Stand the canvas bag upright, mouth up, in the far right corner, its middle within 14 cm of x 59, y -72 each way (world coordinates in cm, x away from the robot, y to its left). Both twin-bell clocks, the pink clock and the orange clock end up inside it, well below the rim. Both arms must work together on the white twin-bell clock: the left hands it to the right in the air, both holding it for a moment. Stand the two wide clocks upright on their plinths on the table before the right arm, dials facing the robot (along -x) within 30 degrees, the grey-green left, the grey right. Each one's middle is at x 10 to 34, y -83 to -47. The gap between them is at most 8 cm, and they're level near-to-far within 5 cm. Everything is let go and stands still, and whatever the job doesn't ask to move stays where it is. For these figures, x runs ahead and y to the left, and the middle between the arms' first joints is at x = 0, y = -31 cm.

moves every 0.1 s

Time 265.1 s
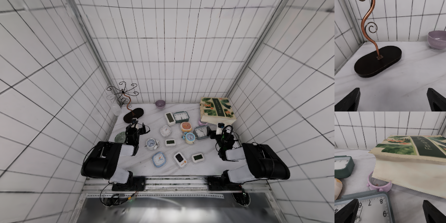C549 R594674358500524597600498501093 L437673364483527595599508515093

R487498493494499498479
R474496485488497495479
R475494485487498495488
R475501483482498493478
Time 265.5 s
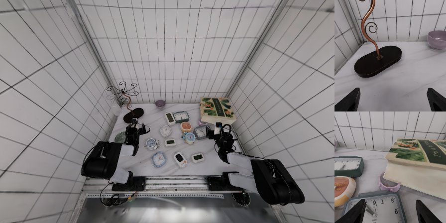C549 R587668355496527596600495506068 L437673364483527595599508515093

R476515483475500491478
R471518481471499489466
R473516482471499488478
R481517485470501487468
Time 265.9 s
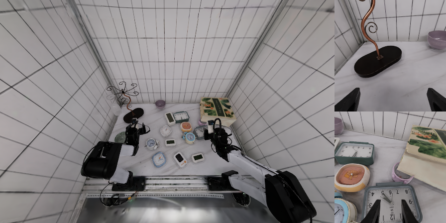C549 R575669352493547588598488514025 L437673364483527595599508515093

R484517486470501487480
R487517491470501487481
R489517494470500487491
R492515499471500488500
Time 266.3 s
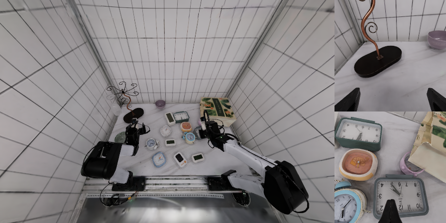C549 R568671352498570572596482521000 L437673364483527595599508515093

R494513501471499488500
R496512506472498488500
R498511509472496488500
R501512514471495489500
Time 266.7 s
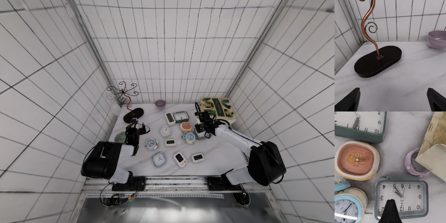C549 R565673359504585553593478528000 L437673364483527595599508515093

R504512516471494489500
R510513521470494489500
R513513518471494489500
R512512508476495491500
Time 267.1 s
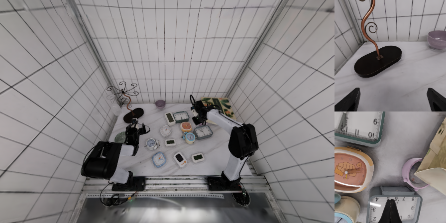C549 R565675372511594533590477536000 L437673364483527595599508515093

R512513500479495493500
R511513496481495494500
R510513501484496495500
R510513501486497496500
